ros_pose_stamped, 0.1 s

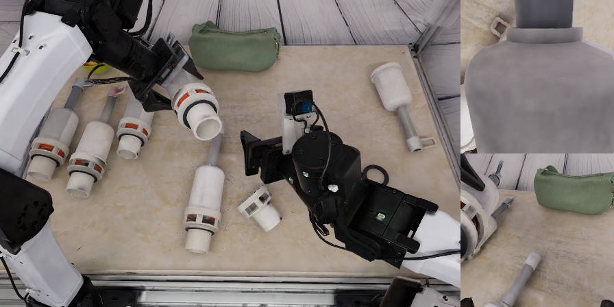R 284 -58 245, 84 39 -38, 35 -92 -18, 85. L 384 103 243, 14 -57 -81, 48 -68 55, 72. Camera 5 1 695, 47 2 -88, 1 -100 -1
right_pose: {position: {x: 0.2840, y: -0.0575, z: 0.2449}, orientation: {x: -0.824, y: -0.102, z: -0.531, w: 0.172}}
right_gripper: {position: 0.0850}
left_pose: {position: {x: 0.3839, y: 0.1034, z: 0.2427}, orientation: {x: 0.916, y: 0.260, z: -0.013, w: 0.306}}
left_gripper: {position: 0.0717}

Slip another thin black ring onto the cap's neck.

right_pose: {position: {x: 0.3096, y: -0.1156, z: 0.2411}, orientation: {x: -0.858, y: -0.117, z: -0.469, w: 0.175}}
right_gripper: {position: 0.0856}
left_pose: {position: {x: 0.3657, y: 0.1335, z: 0.2178}, orientation: {x: 0.976, y: 0.146, z: -0.037, w: 0.155}}
left_gripper: {position: 0.0542}
